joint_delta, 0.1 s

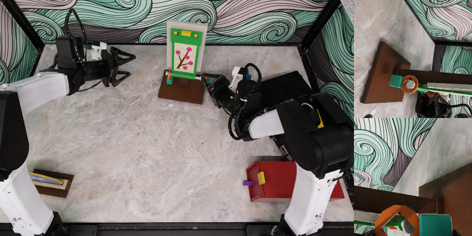R joints 16 120 49 58 -18 70, 482 -118 93, 81 55 -22, -1 -36 -93, 59. L joints -4 117 76 4 47 -58, 505 144 144, 50 -77 -40, 16 -37 92, 73. Camera 11 -5 708, 47 -1 -88, 0 -100 1

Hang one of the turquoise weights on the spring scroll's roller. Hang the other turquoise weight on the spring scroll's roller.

R516515512497522503460 L521443520433495500501
